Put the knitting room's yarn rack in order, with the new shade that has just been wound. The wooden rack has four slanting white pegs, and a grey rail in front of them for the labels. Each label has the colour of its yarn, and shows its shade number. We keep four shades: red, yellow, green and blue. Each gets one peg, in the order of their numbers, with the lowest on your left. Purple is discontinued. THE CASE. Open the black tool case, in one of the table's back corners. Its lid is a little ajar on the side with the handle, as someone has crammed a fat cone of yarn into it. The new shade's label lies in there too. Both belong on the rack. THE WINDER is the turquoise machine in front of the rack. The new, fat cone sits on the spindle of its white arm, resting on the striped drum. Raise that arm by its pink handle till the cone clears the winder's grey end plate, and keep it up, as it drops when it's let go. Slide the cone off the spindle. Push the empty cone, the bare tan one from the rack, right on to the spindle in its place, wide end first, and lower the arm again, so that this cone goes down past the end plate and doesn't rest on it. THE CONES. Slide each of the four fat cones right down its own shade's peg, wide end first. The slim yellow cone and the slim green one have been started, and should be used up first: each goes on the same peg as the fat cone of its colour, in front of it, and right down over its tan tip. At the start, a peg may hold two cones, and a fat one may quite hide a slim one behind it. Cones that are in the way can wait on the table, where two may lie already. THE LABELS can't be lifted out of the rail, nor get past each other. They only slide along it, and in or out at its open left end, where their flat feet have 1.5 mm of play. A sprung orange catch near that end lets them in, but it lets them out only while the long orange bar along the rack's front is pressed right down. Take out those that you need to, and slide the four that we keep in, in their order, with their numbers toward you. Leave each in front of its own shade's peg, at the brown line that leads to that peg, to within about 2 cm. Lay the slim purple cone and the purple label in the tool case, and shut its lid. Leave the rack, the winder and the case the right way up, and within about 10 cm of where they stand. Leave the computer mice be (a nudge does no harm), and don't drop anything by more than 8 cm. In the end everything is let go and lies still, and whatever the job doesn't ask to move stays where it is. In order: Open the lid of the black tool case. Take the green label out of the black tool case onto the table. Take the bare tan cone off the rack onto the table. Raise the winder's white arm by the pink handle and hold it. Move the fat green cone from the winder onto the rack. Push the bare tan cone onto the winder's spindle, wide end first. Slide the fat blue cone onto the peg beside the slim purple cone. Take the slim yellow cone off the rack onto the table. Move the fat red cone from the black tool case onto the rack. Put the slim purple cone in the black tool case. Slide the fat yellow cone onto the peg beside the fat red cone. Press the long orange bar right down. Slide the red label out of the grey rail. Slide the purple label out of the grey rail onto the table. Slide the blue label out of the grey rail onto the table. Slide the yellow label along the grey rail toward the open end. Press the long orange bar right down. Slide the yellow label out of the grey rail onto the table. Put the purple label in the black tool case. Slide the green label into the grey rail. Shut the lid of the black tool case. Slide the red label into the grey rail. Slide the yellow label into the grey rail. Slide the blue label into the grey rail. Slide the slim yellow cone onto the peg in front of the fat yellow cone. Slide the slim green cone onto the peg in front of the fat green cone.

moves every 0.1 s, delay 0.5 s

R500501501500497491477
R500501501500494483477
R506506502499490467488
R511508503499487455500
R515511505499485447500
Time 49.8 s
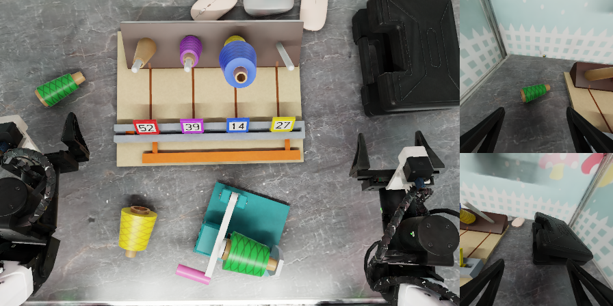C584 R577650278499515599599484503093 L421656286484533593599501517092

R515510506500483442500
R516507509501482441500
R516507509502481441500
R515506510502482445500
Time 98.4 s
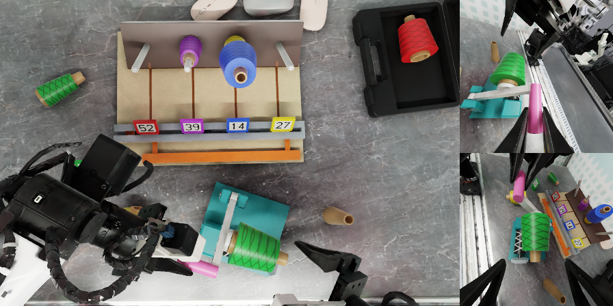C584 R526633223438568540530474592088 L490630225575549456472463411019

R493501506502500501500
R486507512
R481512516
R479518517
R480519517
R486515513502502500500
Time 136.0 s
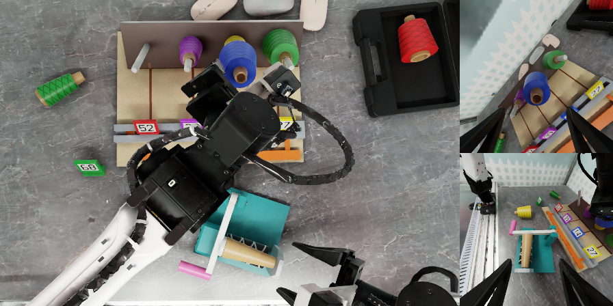C584 R526635224420551532531489595070 L508634295515562577565552445091

L500502499
L500502498
L502504501500501500500
L504505504501502499500
L506511511
L508518517501502499500
L508523521
L507522525
L504512522501501499500
L504501518
L505492512502502497500
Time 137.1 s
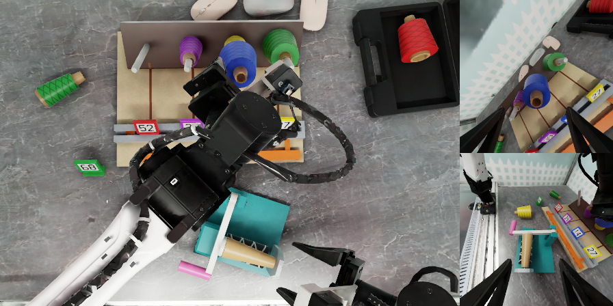C584 R526635224420551532531489595070 L510636297516562577565552445091

L505489508502502497500
L504490506502502498500
L502494505
L501495505501501499460
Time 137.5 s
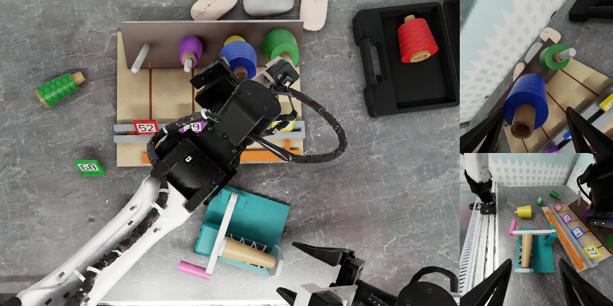C584 R526635224420551532531489595070 L510646302514564576564553444091

L501495505501501499460
L501495505501501499460
L504500500499502499460
L504500500500501499460
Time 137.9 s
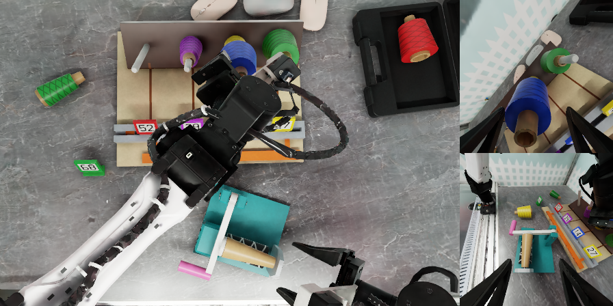C584 R526635224420551532531489595070 L511644303515563576564552444091

L504500499500501499460
L502498497499501500490
L500496494
L499488487498500500490
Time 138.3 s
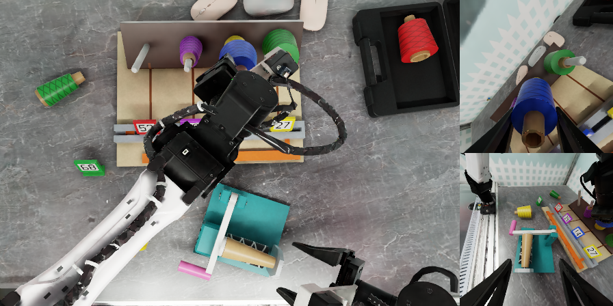C584 R526635224420551532531489595070 L510643304515562577565553445058

L497481479498499501490
L497468468
L496454458
L496446452499499499490
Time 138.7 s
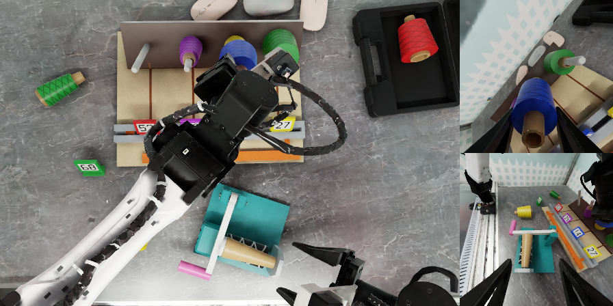C584 R526635224420551532531489595070 L510643304515562577564553445058

L497445453499499497490
L483453464500493492490
L468462474499488487490
L440472484499483484490
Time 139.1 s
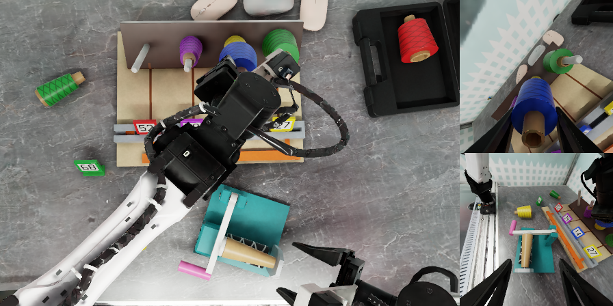C584 R526635224420551532531489595070 L510640301513563577564554445058

L420480490499479482490
L407485500500477481490
L408485506502477479490
L424489509504480481490
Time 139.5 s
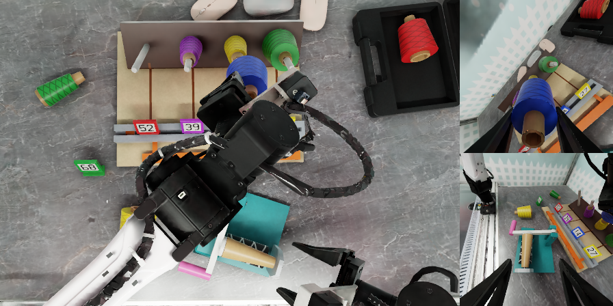C584 R526635224420551532531489595070 L511627290517562576567549445058

L438494509505482483490
L461499508504487488490
L475502505503490491490
L487497501503494494490
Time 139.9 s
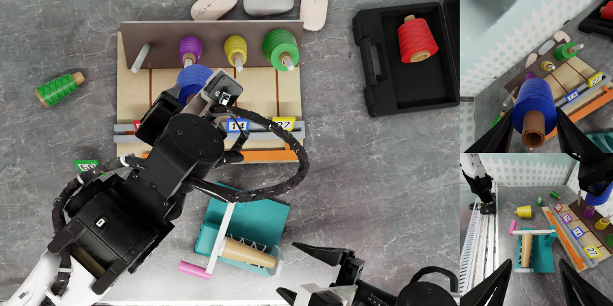C584 R526635224420551532531489595070 L484626288510563577583537459058

L492494499503496496490
L492493497503496497490
L492493497503496497490
L491494497502496498490
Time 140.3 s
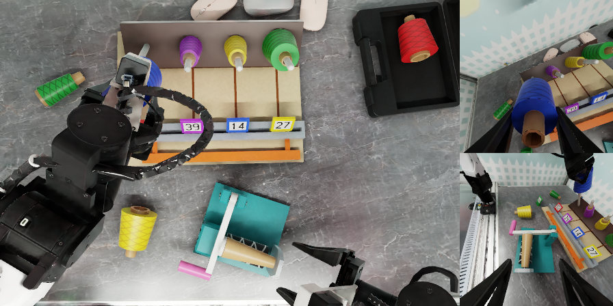C584 R526635224420551532531489595070 L467628292505562579592528473058

L491494496502496498490
L492493497502497499490
L493492498502497499490
L495494499
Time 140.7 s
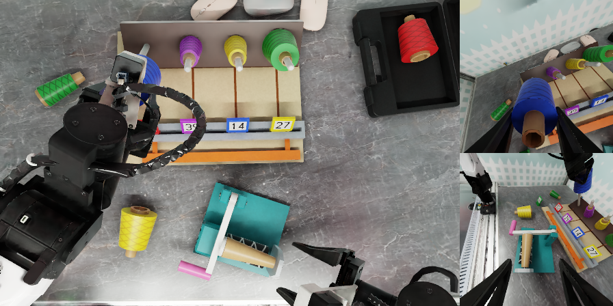C584 R526635224420551532531489595070 L468628292506561579593526473058

L496499500
L498501500
hold
hold
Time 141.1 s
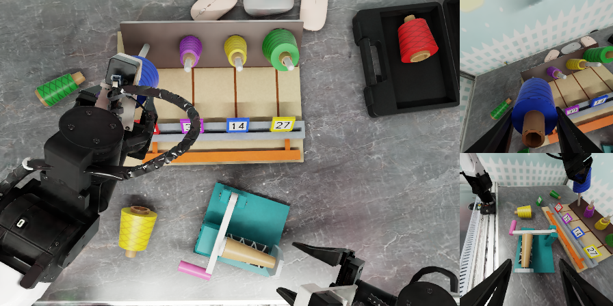C584 R526635224420551532531489595070 L466627291506560580594525475058

hold
hold
L501503502
L501504504501500500490
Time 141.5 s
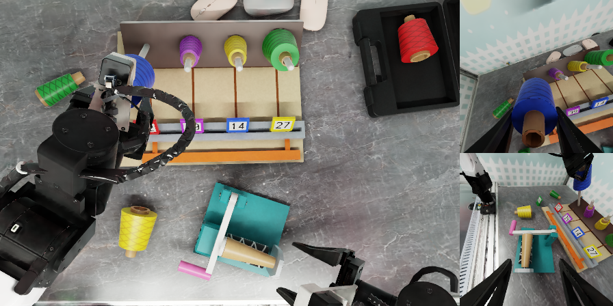C584 R526635224420551532531489595070 L466626291504559581594525477058

L501509506
L500515509501499502490
L500517508
L501518507499500503490
L501515505498500503490
L501511505
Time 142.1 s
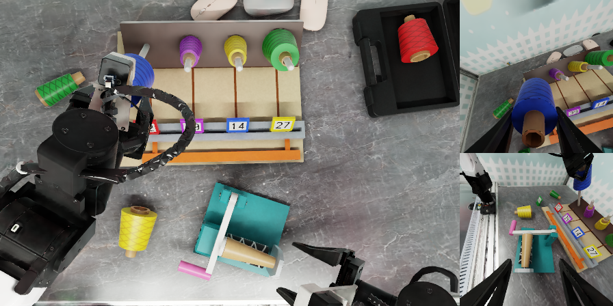C584 R526635224420551532531489595070 L465627291504558581594525478058

L501508504
L502507504
L502507504
L502507504
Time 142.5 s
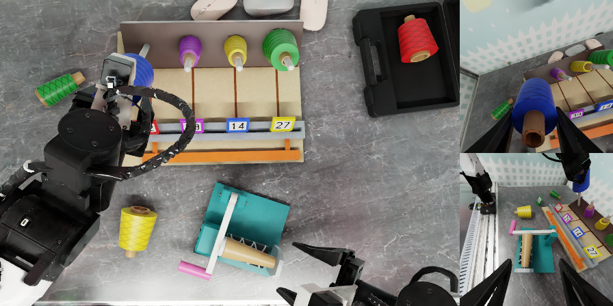C584 R526635224420551532531489595070 L465630292502558581594526479058

L503507507500501501490
L503504510502502499490
L504508517503502498490
L505514522504502498490
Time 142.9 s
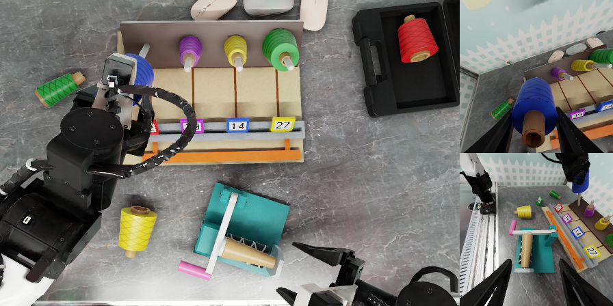C584 R526635224420551532531489595070 L465630293502559581594526479058

L507528529502503499490
L507537533502504499490
L506542536501503499490
L504540539502502498490
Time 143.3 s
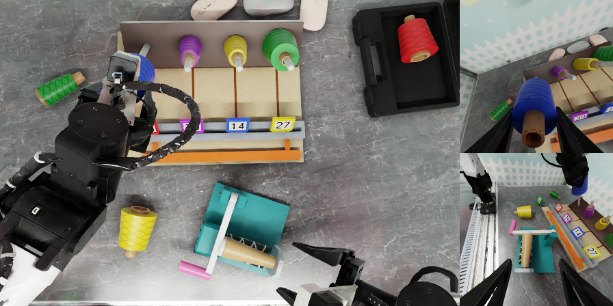C584 R526635224420551532531489595070 L465633295501558581594527480058

L504533531
L503528525500502500490
L503520517
L502516511498502501490
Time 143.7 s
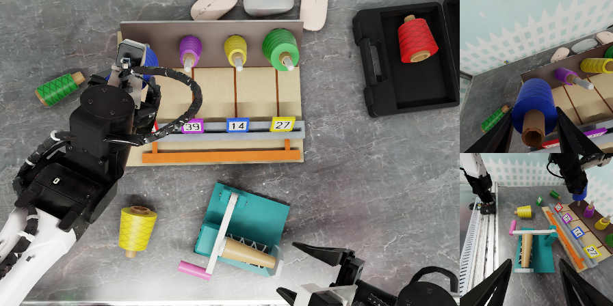C584 R526635224420551532531489595070 L464645305501559581594527480058

L502509506498502501490
L502506502498502500490
L502504501
L502503501
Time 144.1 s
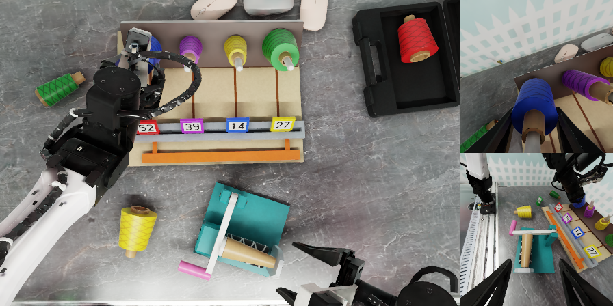C584 R526635224420551532531489595070 L464655314501558582594527480058

L502503500
L502503500
L502503500
L502503500
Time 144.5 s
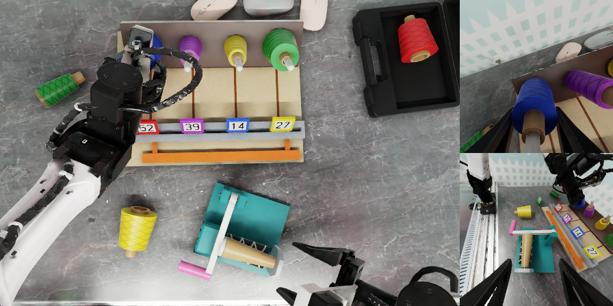C584 R526635224420551532531489595070 L464657315501558582594527480058

L502502499
L501502499
L501502499
hold
hold
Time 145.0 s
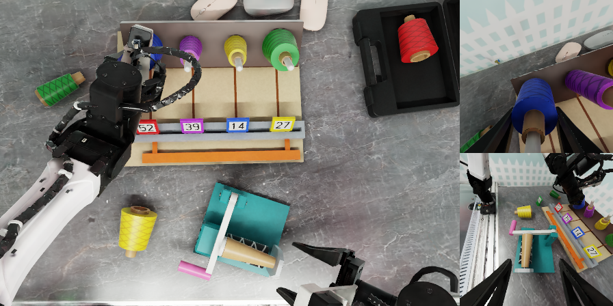C584 R526635224420551532531489595070 L464657315501558581594527479058

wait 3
L501501499499500500535
L500501499499500500535
L500501500499500501529
L497501500
L497500500
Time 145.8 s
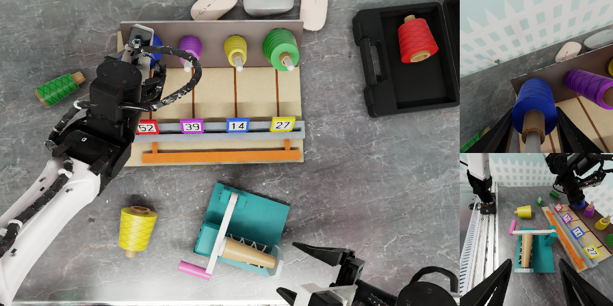C584 R526635224420551532531489595070 L464657315501558581594527479058

L497500501
L497500501
L497500501
L497500501
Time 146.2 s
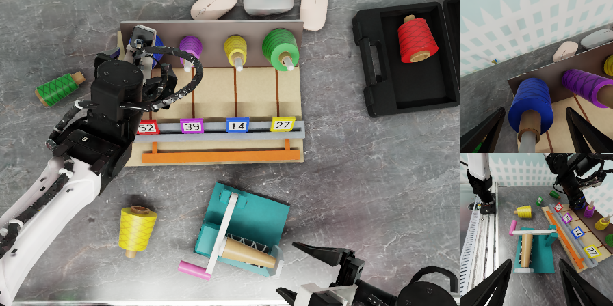C584 R526635224420551532531489595070 L465658315503559580594526477091

L497499497
L496498494
L495494485
L496489477499499500500
L495479465
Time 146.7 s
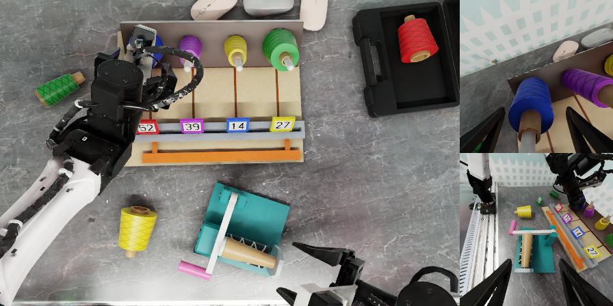C584 R526635224420551532531489595070 L465658315503560580594526477091

L495464461501499499500
L510455458502499498484
L523455458501499498484
L545463462500502500491
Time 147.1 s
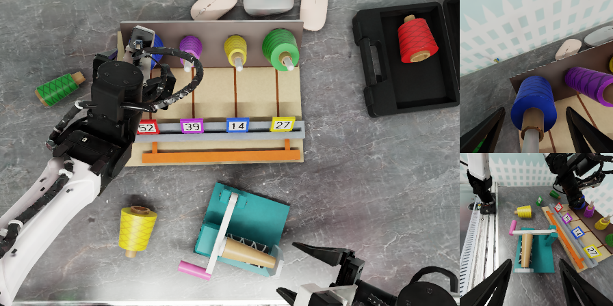C584 R526635224420551532531489595070 L463660313500562579593528478091

L560467467499505502500
L573470479501508503500
L578478488501509503500
L572502500499508504500
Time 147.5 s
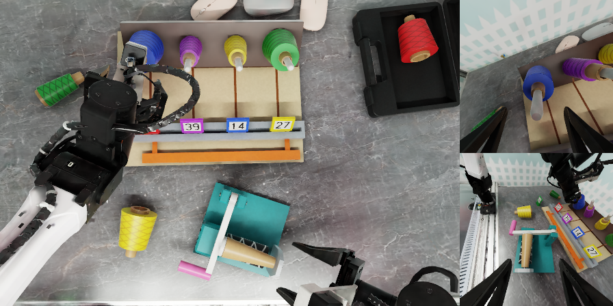C584 R526635224420551532531489595070 L465649303498560580593530479076

L564517508498506504500
L544525517499503502500
L530525523
L515517519
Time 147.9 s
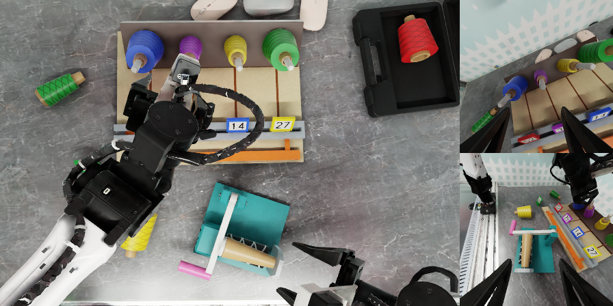C584 R526635224420551532531489595070 L489638297506558581590533470076

L510507515501500498500
L505496510502500497500
L505490506502501496500
L505490503502501496500
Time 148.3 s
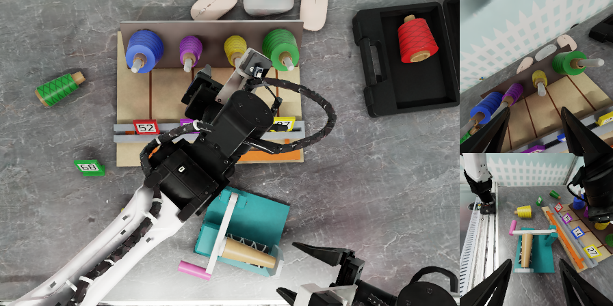C584 R526635224420551532531489595070 L506647302507561579586537464076

L505492501502502497500
L506492501502502497500
L505492501502502497500
L505493500501501497500
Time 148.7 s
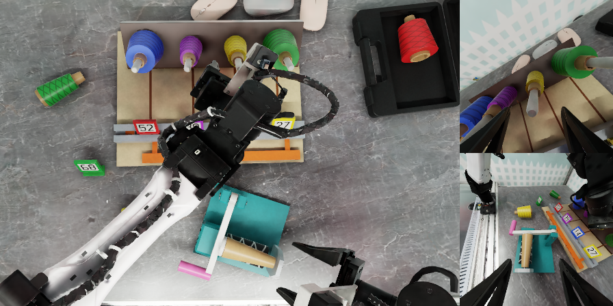C584 R526635224420551532531489595070 L507651306505562579586537465076

L504494500501501497500
L503495499
L502496499
L501497499
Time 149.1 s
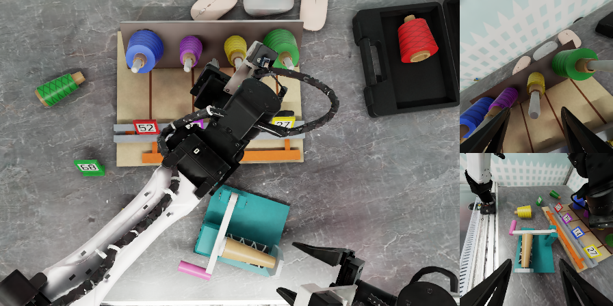C584 R526635224420551532531489595070 L508650306506561579586537465076

L500497499
L500498498
L500498498
L499498498
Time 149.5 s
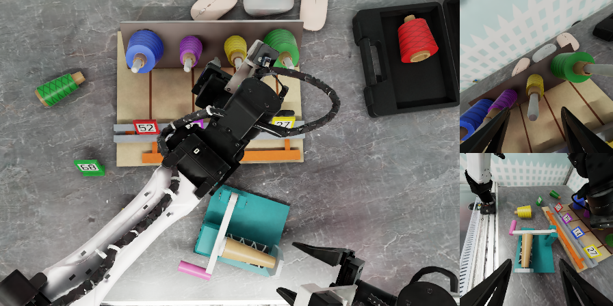C584 R526635224420551532531489595070 L509650307507560579586536465076

L499498499
L499498499
L499498499
L499498499
L499498499
L499499499
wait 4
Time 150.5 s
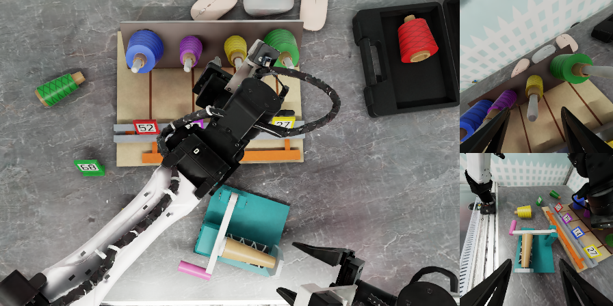C584 R526635224420551532531489595070 L509649307508560580587535465076

hold
L501502503501500500500
L502503507502501499500
L504509514
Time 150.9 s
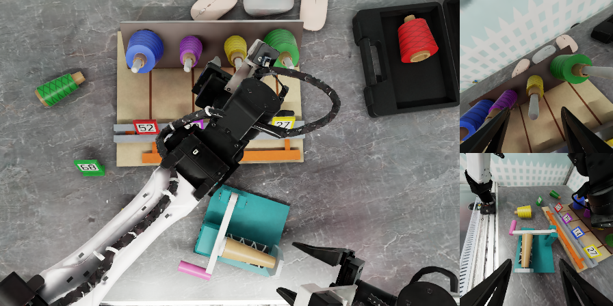C584 R526635224420551532531489595070 L509649306508560580587535465076

L506516521
L505524527
L507531531
L506531525499501503500
L506525518499502503500
L506517511
L506512508
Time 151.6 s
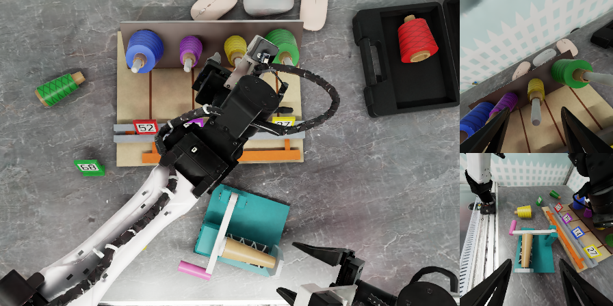C584 R526635224420551532531489595070 L509649310509558581588534466076

L505512507
L505513507
L504514506500501502460
L504514506500501502460
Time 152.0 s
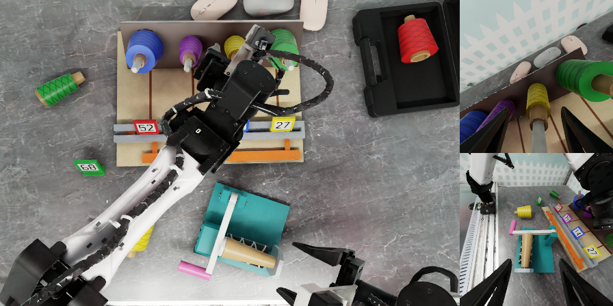C584 R526635224420551532531489595070 L509654315508559581588534466076

L503513505500501502460
L501509503500501501463
L500507502499500501465
L500507502499500500465
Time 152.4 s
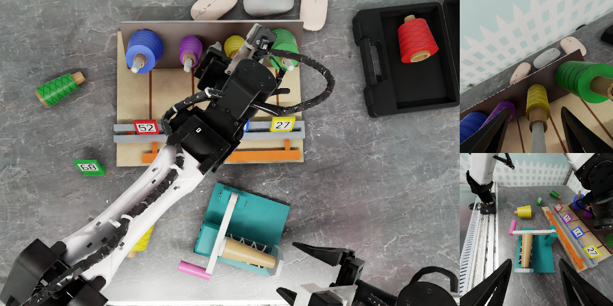C584 R526635224420551532531489595070 L509654316508558581588534466057

L499507502499500500465
L499505499
L498503496499499500490
L497496489
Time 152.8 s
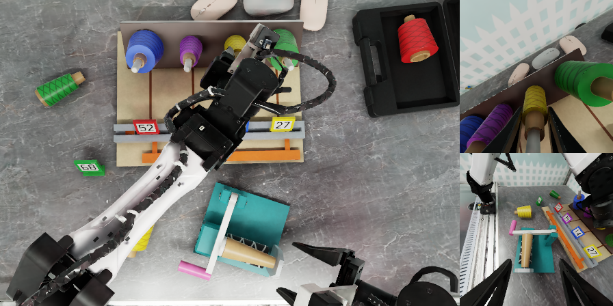C584 R526635224420551532531489595070 L510655316509558581587536465036

L496489482498499501490
L494476470498499502490
L491464460497498502490
L492449448497498503490
L491442441497497503490
L490441441497498503490
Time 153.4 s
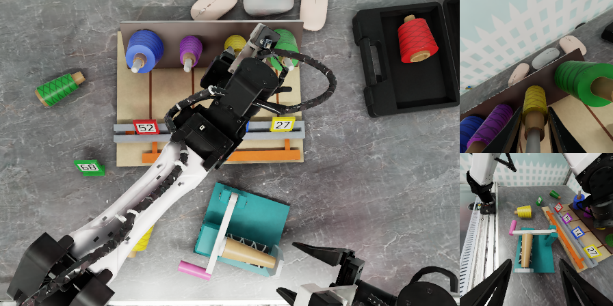C584 R526635224420551532531489595070 L510655316509558581587536465035

L491442442498498502490
L492449448498499500490
L493454452
L483472448495501501490
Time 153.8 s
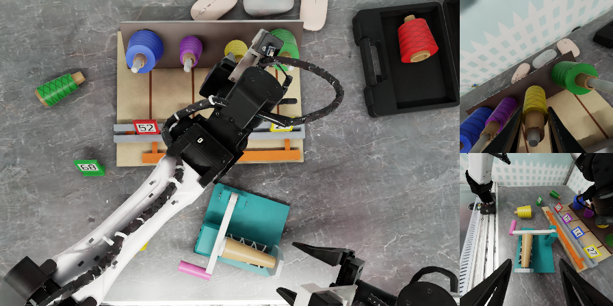C584 R526635224420551532531489595070 L510645308508559581586536465035

L474487440491504502490
L459509425477511506490
L451523417465517509490
L449531419457519507490
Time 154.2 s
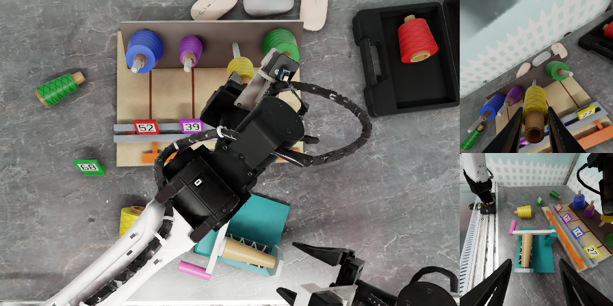C584 R526635224420551532531489595070 L511632295508559580586537464035

L447538421454519506490
L448544431457515504490
L452546436461512502490
L462542447476507500490
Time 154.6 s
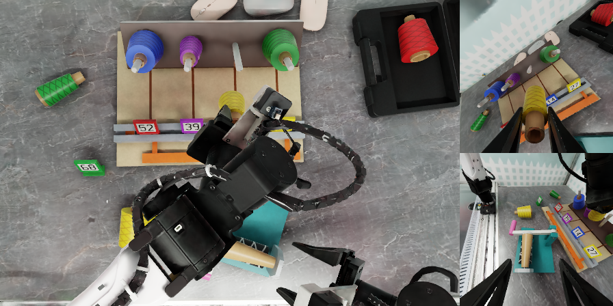C584 R526635224420551532531489595070 L505633277512572568580534450035

L470536458489504498490
L482525471497503498490
L493516484501502496490
L500508492502502496490
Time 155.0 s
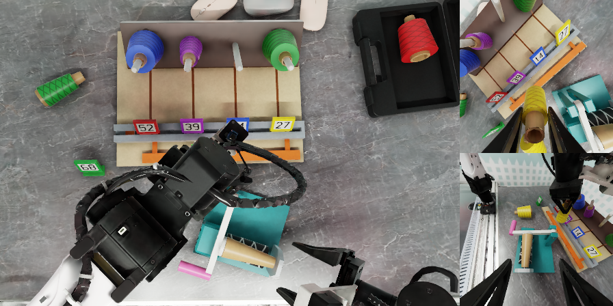C584 R526635224420551532531489595070 L490648261515594531572512431035

L498506491500501498490
L497500490
L496499490
L495499488
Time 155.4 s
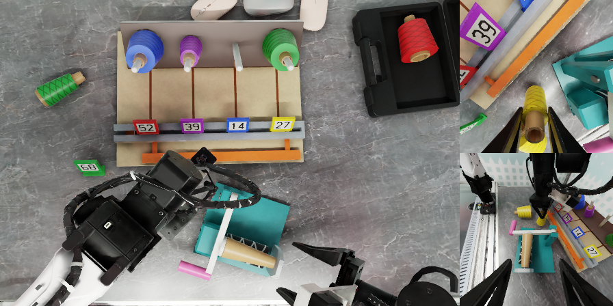C584 R526635224420551532531489595070 L482662252513597519570504429035

L494499488
L494499487
L494499488
L493499488
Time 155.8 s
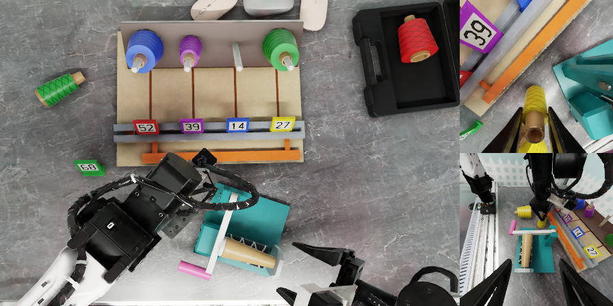C584 R526635224420551532531489595070 L483664252515597521570504429035

L494498490
L496498493
L498498496
L500499498
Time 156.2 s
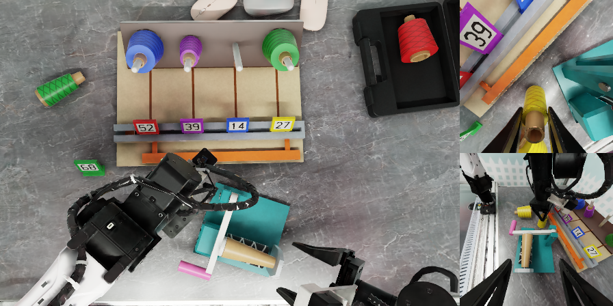C584 R526635224420551532531489595070 L483664252516596522570504429035

hold
L501498500
L501498501
L501498501
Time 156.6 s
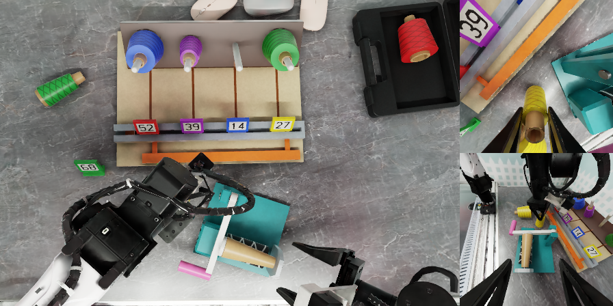C584 R526635224420551532531489595070 L481664250515597519570503429035

L501499501
L501499501
L501499502
L501499502
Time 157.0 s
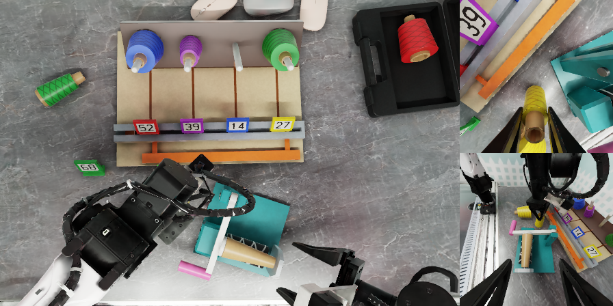C584 R526635224420551532531489595070 L481664249515597519570503428035

hold
R504501504
R508502509499502499500 L501500502
R521504524498507498522 L501500502501500500540
R531505536498511497522 L501500502501500500540
R544504550497515497511 L501500501501500500534
R549502556498515497500
R552502559498516497500 L498497499500500501500
R552502560498516497500 L495495496499500502500
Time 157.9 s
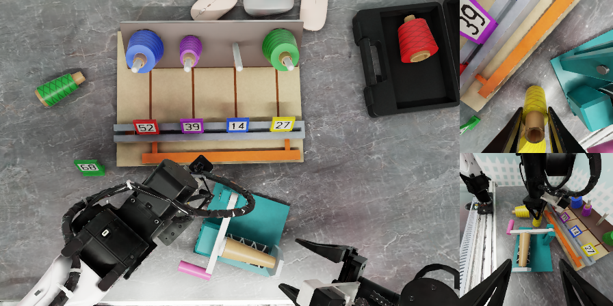C584 R529637227422552535535489593081 L481664249515597519570503428040

R553501562499516497500 L493485493
R555500565499517497500 L491476491498500502500
R558501566499518496500 L492468492
R559504566498520496500 L492466493
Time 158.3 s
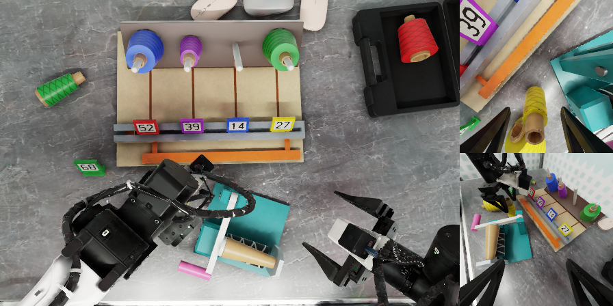C584 R546641246436559548557494582091 L481664249515597519570503428074

R560506564497521496500 L493474495499500501500
R561507564495522497500 L494482496499500501500
R562509564494523498500 L495492496
R563511563493524498500 L496496498
